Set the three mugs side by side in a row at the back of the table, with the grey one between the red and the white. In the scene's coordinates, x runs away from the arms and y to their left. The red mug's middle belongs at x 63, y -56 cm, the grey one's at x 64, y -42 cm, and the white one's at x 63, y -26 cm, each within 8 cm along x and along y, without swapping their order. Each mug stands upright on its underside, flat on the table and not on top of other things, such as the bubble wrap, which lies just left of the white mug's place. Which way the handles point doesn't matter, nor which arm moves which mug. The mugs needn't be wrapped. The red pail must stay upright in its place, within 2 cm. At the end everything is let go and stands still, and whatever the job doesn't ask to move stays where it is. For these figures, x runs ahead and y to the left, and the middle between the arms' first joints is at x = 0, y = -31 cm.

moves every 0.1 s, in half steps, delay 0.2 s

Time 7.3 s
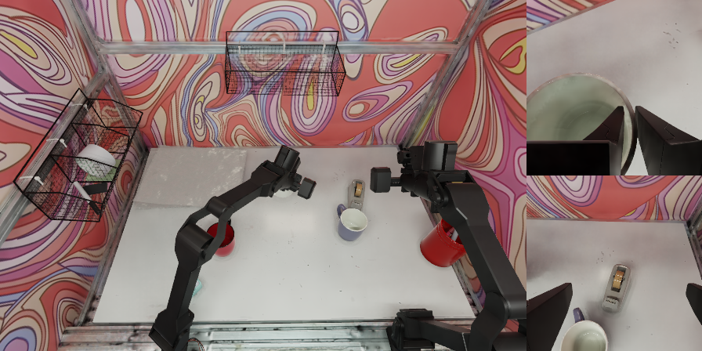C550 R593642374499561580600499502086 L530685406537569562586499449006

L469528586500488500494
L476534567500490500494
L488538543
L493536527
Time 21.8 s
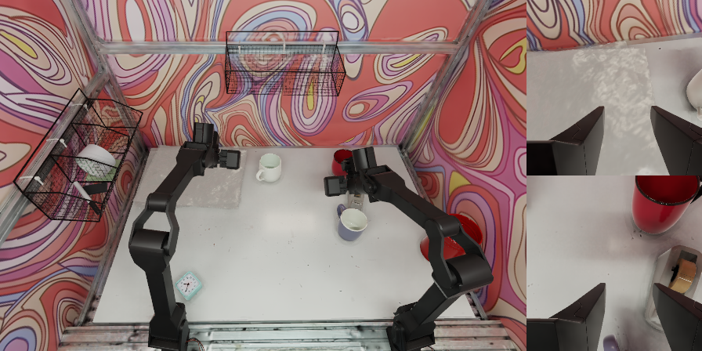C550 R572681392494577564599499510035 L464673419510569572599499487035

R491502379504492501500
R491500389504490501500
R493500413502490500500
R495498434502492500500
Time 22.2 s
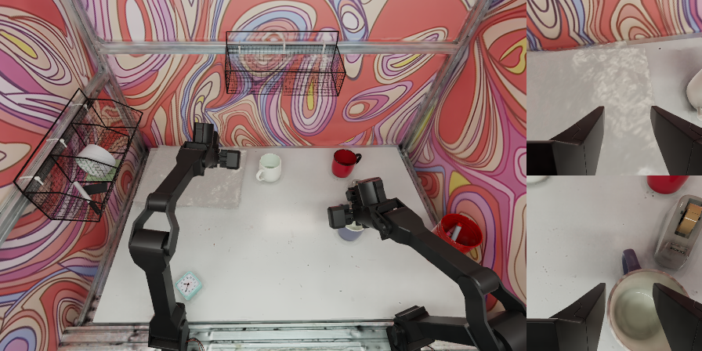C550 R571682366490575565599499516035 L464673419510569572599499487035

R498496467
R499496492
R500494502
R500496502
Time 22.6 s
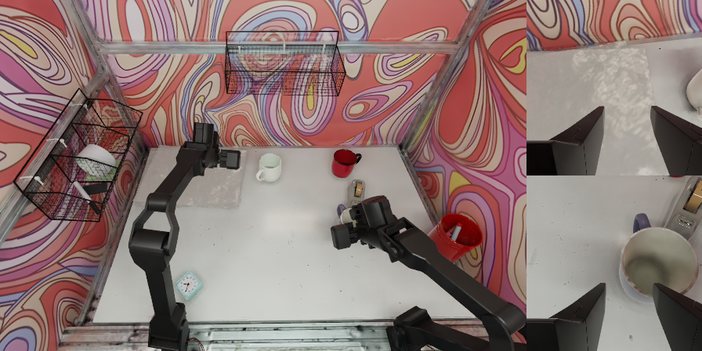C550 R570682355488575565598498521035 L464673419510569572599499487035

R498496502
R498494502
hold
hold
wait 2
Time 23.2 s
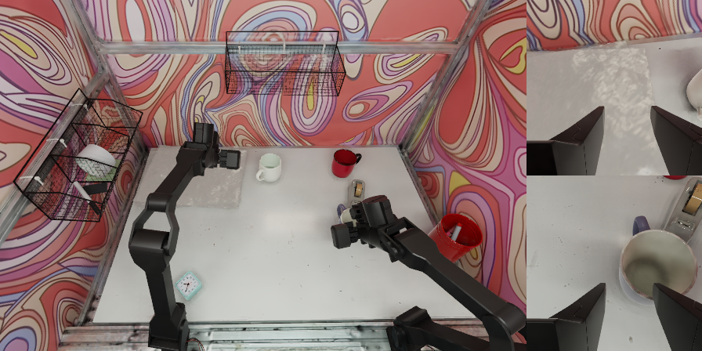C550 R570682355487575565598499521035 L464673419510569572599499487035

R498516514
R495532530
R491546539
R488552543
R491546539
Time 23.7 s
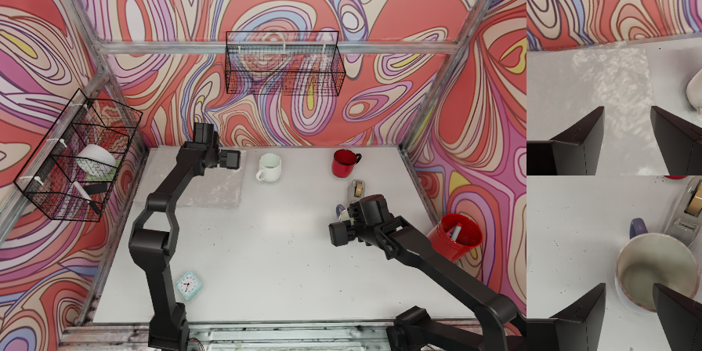C550 R569686359488574566598499520035 L464673419510569572599499487035

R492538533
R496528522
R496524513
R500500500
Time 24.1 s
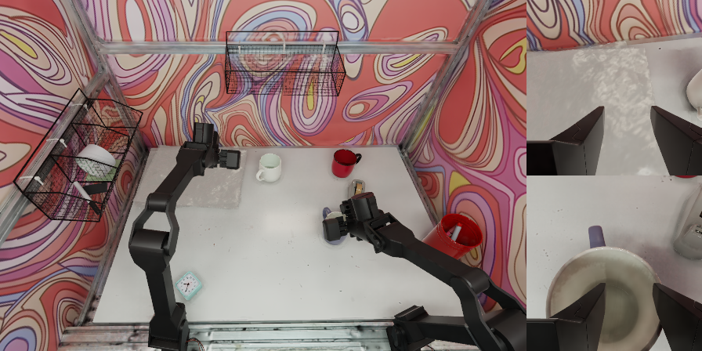C550 R567692366487573567598499520035 L464673419510569572599499487035

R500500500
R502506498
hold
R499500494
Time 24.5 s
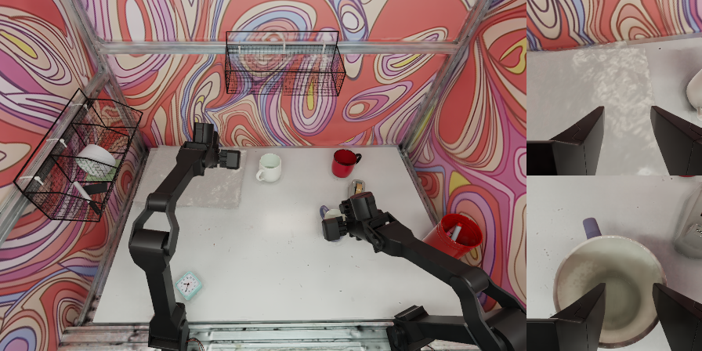C550 R567692366488574566598499520035 L464673419510569572599499487035

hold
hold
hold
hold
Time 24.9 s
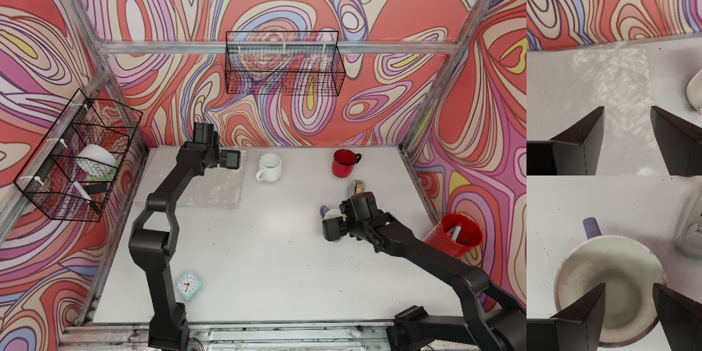C550 R567692366488574566598499520035 L464673419510569572599499487035

R504482503500498500500
R507462505500496500500
R517468517500488500500
R524486525500482500500
R518520524500480500500
R507544519500480500500
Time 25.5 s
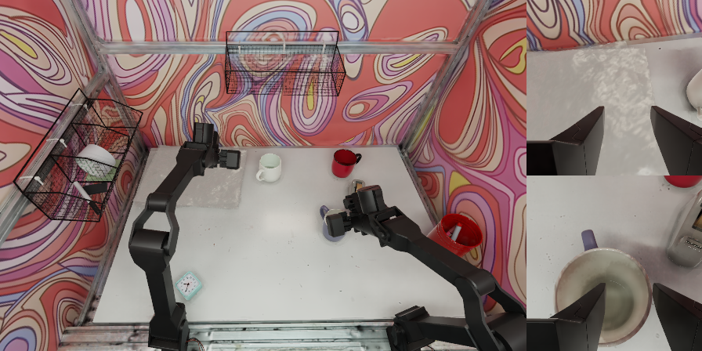C550 R570688368484575565597499525035 L464673419510569572599499487035

R502546513500490500500
R501534508
R499518504500500500465
R499506504500500500465
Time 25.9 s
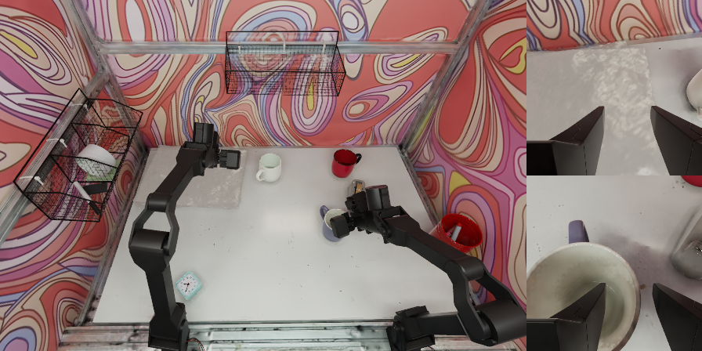C550 R571695371477575563594499535035 L464673419510569572599499487035

R500500502500500500481
R500500500500500500494
R498500500500500500494
R500502500500500500494
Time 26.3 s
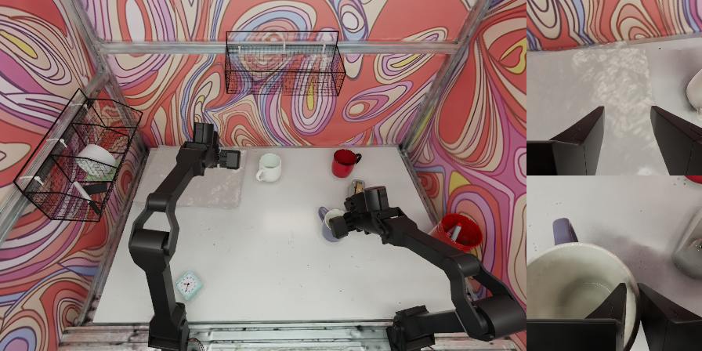C550 R571696372477575563594499535006 L464673419510569572599499487035

R500486502
R500468502
R498448512500502500495
R494434523
R495456517
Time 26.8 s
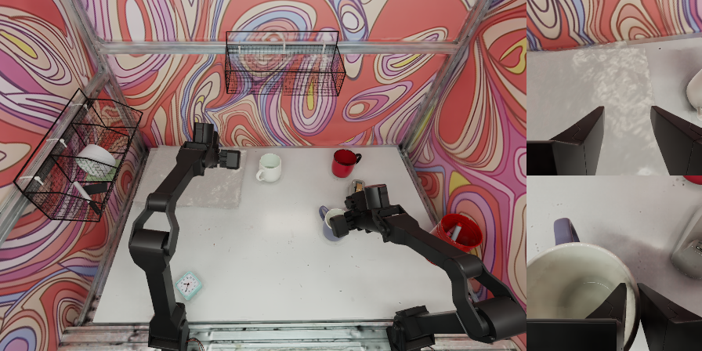C550 R571693372478576562594499535006 L464673419510569572599499487035

R499484506
hold
hold
R498494502
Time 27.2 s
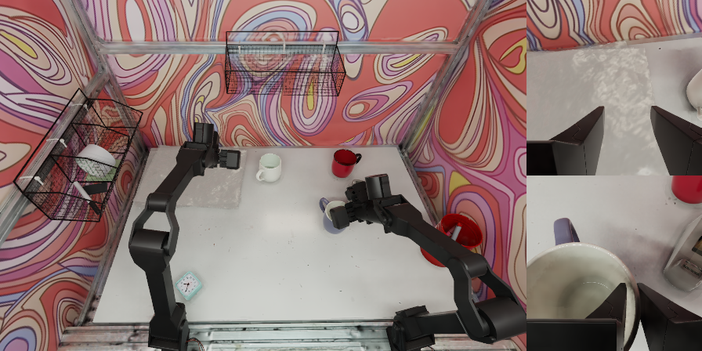C550 R571687374478575562594499534006 L464673419510569572599499487035

R498494502
R498496502
hold
hold
R493482527500504500495
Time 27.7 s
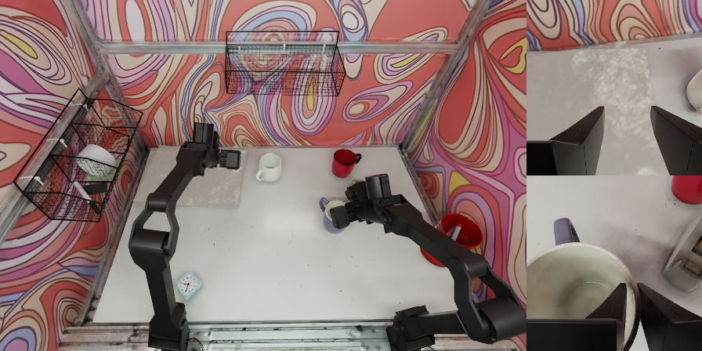C550 R571686374478575562594499534006 L464673419510569572599499487035

R486466556500508500495
R477474594500512500495
R474494615500514500495
R472506627500516500495
R471506629500516500495
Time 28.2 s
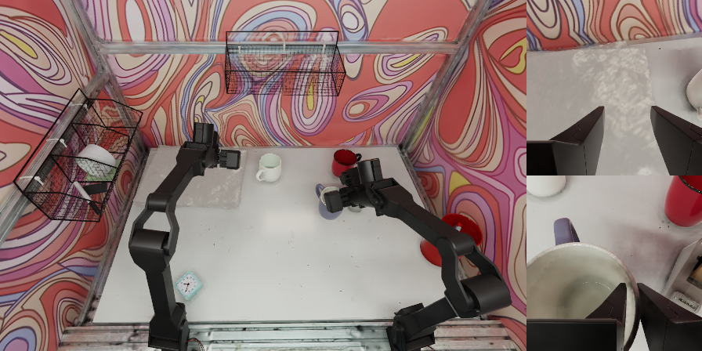C550 R567682388482575563596499529006 L464673419510569572599499487035

R471500629500516500495
R474496627500516500495
R473498619500514500495
R476504612500512500495
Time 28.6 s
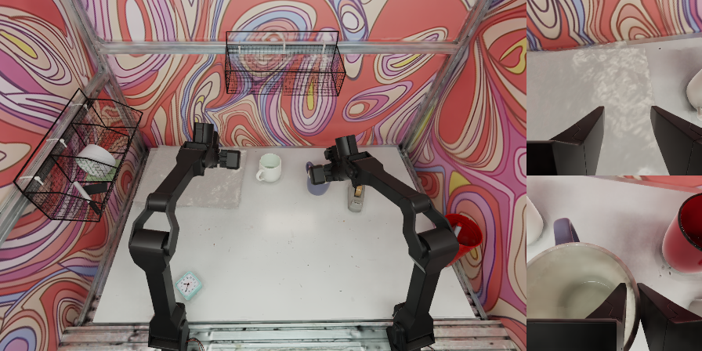C550 R561684414489576565598499518006 L464673419510569572599499487035

R481524586500508500495
R489540563500506500495
R494544535
R497540518
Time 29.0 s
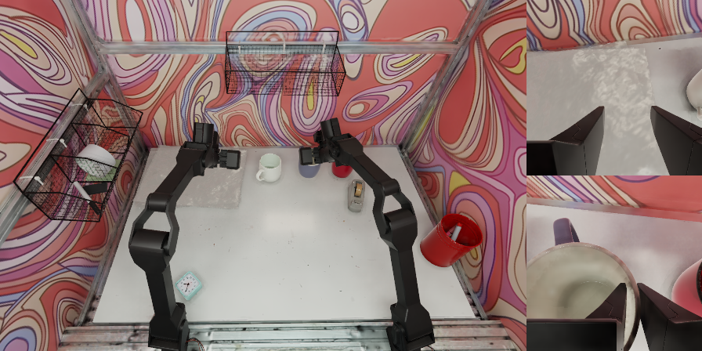C550 R556687434494576565599499511006 L464673419510569572599499487035

R500530510
R501522506
R500510502
hold
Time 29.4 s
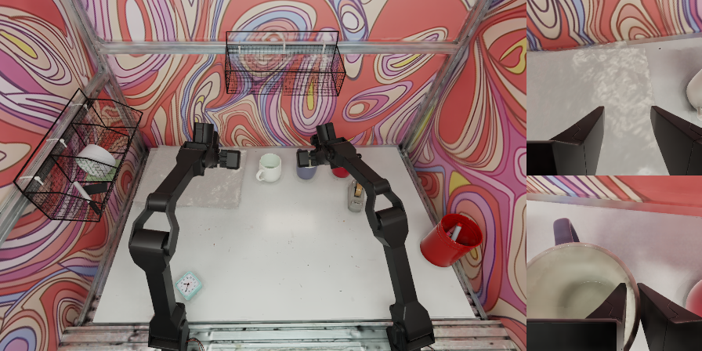C550 R556695437494576565599499510006 L464673419510569572599499487035

hold
hold
hold
R500498500500502500530
R500498500500502500530
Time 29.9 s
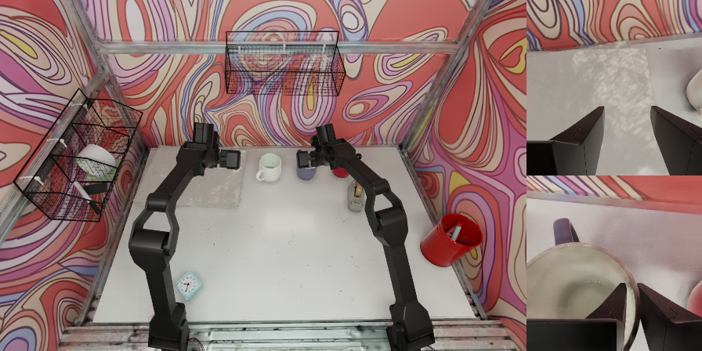C550 R556696438494576565599499510006 L464673419510569572599499487035

R502496500500500500524
R500500498
R500478486
R501460472
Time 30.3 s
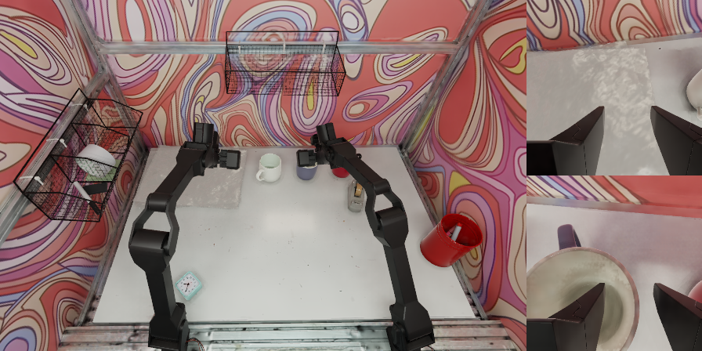C550 R556694438495575566600499509036 L464673419510569572599499487035

R505434446
R507422428500502498500
R508434410
R509450400
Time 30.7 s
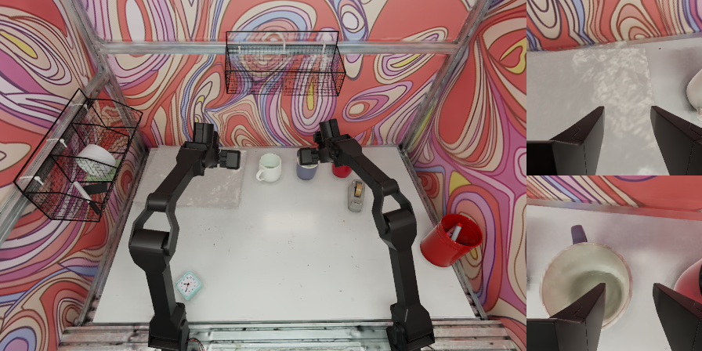C550 R557684431495575565600499510035 L464673419510569572599499487035

R512464388498500502525
R512466386498500500525
R510472408500500500512
R509480428
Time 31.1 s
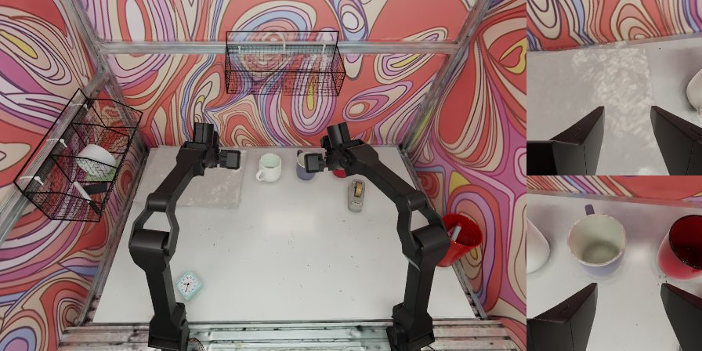C550 R559673410495575566600498509055 L464673419510569572599499487035

R505494462
R500498488
hold
hold
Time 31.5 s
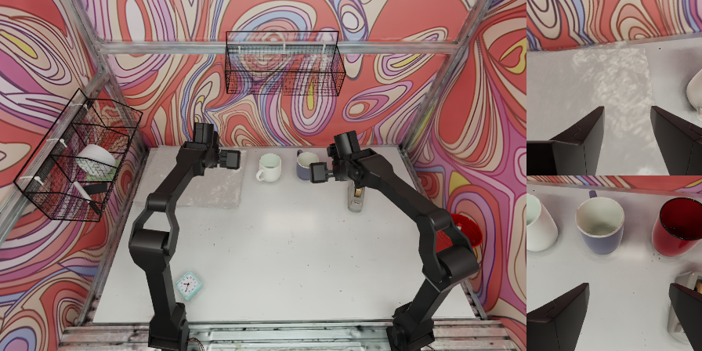C550 R560668398495575566600499509060 L464673419510569572599499487035

hold
hold
hold
hold
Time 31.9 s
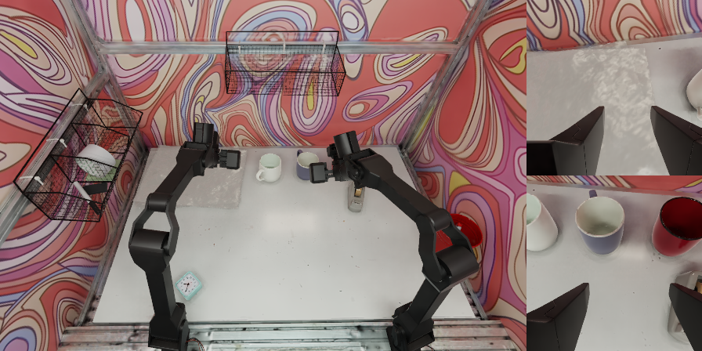C550 R560668398495575566600499509060 L464673419510569572599499487035

hold
hold
hold
hold
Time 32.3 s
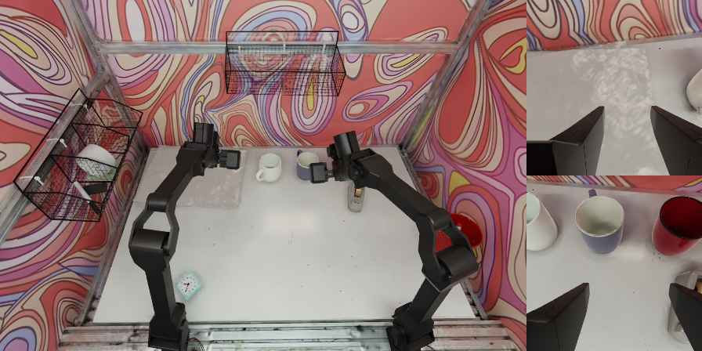C550 R560669398495575566600499509060 L464673419510569572599499487035

hold
hold
hold
hold
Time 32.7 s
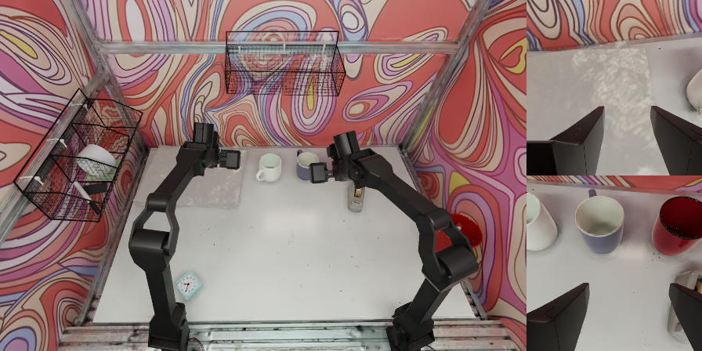C550 R560669398495575566600499509060 L464673419510569572599499487035

hold
hold
hold
hold
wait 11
done
